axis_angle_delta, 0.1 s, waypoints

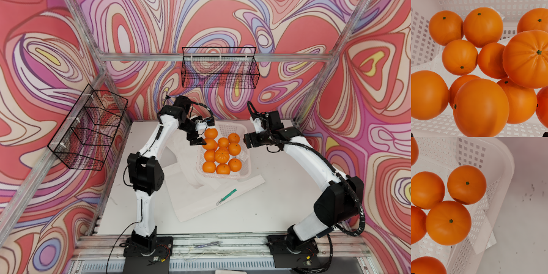R 415 -175 215, 60 18 -78, 29 -96 0, 91. L 435 66 220, 15 -62 -77, -98 -2 -18, 88. Camera -119 65 881, 63 -1 -77, -1 -100 0

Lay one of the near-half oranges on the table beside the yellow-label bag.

right rotation: -0.31 0.47 0.83 0.8; gripper: 9.2
left position: -0.6 0.7 0.3; rotation: 0.41 0.59 0.70 4.9
